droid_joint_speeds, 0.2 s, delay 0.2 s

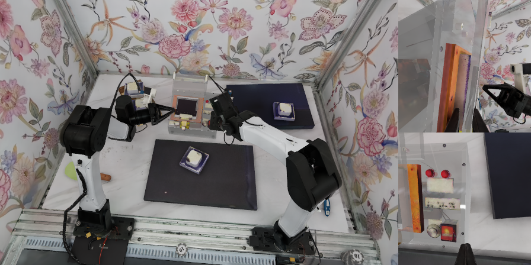R joints 36 99 72 -24 16 31, 395 -77 135, 65 12 -75, 3 -99 -13, 0. L joints -4 122 53 60 64 -62, 438 123 118, 37 -93 -6, -32 -19 93, 16. Camera -149 -29 865, 55 4 -83, 7 -100 1

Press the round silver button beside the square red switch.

[0.11, 0.26, 0.30, -0.16, 0.04, 0.13, 1.00, 0.00, 0.00, 0.00, 0.01, 0.01, -0.01, 0.84]
